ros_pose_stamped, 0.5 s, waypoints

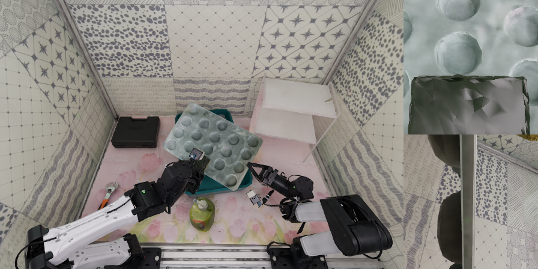R 278 -135 214, 54 83 15, -42 11 90, 4. L 245 74 258, 78 -42 -46, -53 -84 -13, 51. Camera -119 55 884, 64 0 -77, 0 -100 0
right_pose: {position: {x: 0.2777, y: -0.1353, z: 0.2142}, orientation: {x: 0.050, y: 0.649, z: 0.666, w: 0.364}}
right_gripper: {position: 0.0037}
left_pose: {position: {x: 0.2451, y: 0.0736, z: 0.2584}, orientation: {x: 0.812, y: -0.269, z: 0.510, w: 0.087}}
left_gripper: {position: 0.0510}

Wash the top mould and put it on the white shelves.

right_pose: {position: {x: 0.2785, y: -0.1363, z: 0.2150}, orientation: {x: 0.050, y: 0.649, z: 0.666, w: 0.364}}
right_gripper: {position: 0.0000}
left_pose: {position: {x: 0.1894, y: 0.0973, z: 0.2648}, orientation: {x: 0.822, y: -0.263, z: 0.500, w: 0.067}}
left_gripper: {position: 0.0466}
